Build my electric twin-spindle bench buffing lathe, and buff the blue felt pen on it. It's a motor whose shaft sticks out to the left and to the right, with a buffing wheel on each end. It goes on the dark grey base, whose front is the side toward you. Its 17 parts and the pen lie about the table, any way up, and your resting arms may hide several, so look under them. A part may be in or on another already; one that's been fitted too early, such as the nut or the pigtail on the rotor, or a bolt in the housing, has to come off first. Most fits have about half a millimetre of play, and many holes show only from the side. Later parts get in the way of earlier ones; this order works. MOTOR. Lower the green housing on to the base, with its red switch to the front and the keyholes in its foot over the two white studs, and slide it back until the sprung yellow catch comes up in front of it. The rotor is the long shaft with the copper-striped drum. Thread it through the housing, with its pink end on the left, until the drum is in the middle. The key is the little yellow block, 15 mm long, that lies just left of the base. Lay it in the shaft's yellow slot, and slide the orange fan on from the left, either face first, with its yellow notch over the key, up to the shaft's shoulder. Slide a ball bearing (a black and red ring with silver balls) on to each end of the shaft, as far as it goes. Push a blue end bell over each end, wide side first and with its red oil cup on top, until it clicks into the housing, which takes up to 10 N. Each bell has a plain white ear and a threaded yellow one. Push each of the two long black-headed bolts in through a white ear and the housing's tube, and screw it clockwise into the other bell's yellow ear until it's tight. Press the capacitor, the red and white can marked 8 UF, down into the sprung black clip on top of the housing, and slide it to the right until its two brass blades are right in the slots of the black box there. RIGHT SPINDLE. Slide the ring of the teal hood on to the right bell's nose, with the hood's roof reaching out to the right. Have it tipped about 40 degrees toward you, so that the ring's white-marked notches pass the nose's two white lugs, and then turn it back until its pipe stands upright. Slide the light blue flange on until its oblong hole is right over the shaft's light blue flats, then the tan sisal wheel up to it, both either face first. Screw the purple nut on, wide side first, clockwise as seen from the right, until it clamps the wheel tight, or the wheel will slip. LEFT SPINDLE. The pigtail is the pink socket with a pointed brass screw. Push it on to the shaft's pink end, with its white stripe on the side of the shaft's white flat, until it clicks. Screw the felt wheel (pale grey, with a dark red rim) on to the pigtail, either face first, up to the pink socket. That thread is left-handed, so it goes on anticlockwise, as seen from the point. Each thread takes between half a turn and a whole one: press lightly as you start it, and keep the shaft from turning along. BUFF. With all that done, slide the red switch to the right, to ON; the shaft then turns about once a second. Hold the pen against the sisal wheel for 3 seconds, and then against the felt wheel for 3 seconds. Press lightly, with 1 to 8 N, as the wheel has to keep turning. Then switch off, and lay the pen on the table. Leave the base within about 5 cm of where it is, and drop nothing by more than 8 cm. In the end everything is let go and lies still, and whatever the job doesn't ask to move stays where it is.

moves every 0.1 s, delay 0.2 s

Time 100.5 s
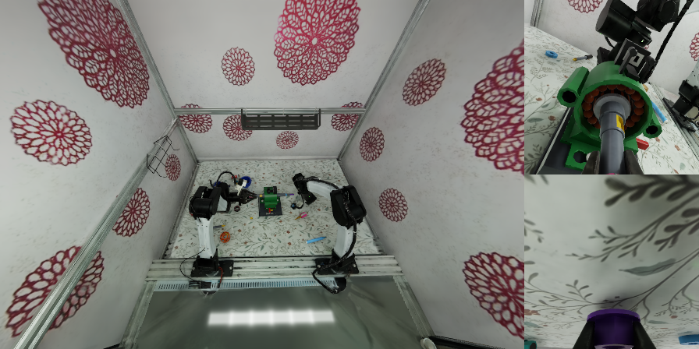C550 R570718374535591519449501586025 L487695369600500505504456410018

R501505504
R500503504
R500501505
R500501504
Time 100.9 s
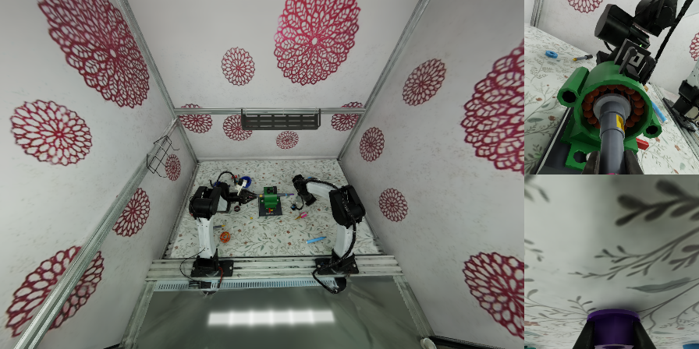C550 R570720374535591520449501586026 L487695369600500505504456410018

R501501504
R501501503
R501501503
R500501502
